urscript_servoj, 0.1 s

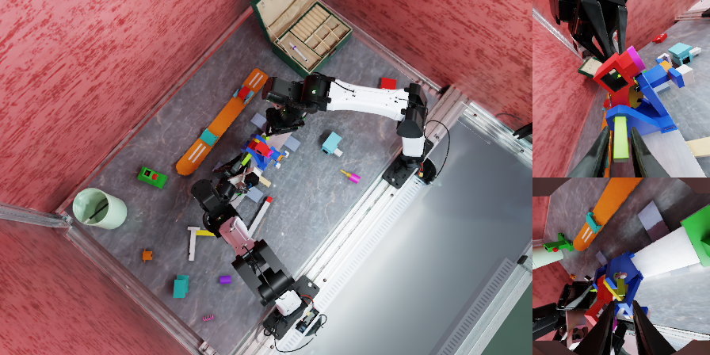R joints 29 110 104 -62 -17 64, 372 -46 179, 18 42 -89, -48 -75 -45, 21. L joints -12 110 56 27 64 63, 390 64 132, 19 -96 -21, -79 -3 -61, 25. Camera 149 255 1323, 13 -16 -98, -77 -64 0
servoj([0.5021, 1.9225, 1.8237, -1.0814, -0.2987, 1.1145]) # right
rq_move(196) # right
servoj([-0.2026, 1.9159, 0.9692, 0.4785, 1.1191, 1.0944]) # left
rq_move(185) # left

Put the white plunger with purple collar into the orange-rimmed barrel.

servoj([0.4683, 1.8480, 1.8799, -1.2085, -0.2821, 1.0672]) # right
rq_move(197) # right
servoj([-0.1340, 1.8657, 0.9388, 0.4078, 1.1807, 1.1446]) # left
rq_move(184) # left
